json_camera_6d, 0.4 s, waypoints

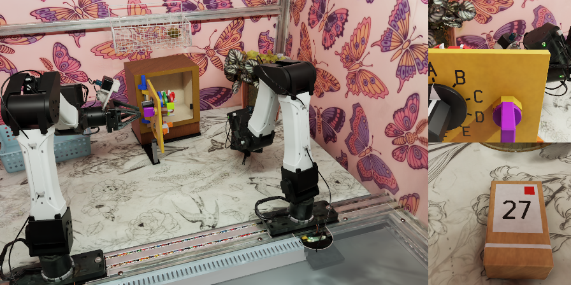R 119 -8 1336, 16 -5 99, 98 12 -15, 60. L -232 -88 1137, 94 -13 30, 33 47 -82, 30. Camera 715, 0 -86 -51
{"right": {"position": [0.119, -0.008, 1.336], "rotation": [0.107, -0.992, -0.065, 0.982, 0.116, -0.149], "gripper": 0.060}, "left": {"position": [-0.232, -0.088, 1.137], "rotation": [0.039, -0.871, -0.490, 0.328, 0.475, -0.817], "gripper": 0.030}}

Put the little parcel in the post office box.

{"right": {"position": [0.129, -0.005, 1.337], "rotation": [0.096, -0.992, -0.079, 0.975, 0.110, -0.194], "gripper": 0.061}, "left": {"position": [-0.232, -0.088, 1.137], "rotation": [0.040, -0.872, -0.489, 0.328, 0.473, -0.817], "gripper": 0.030}}
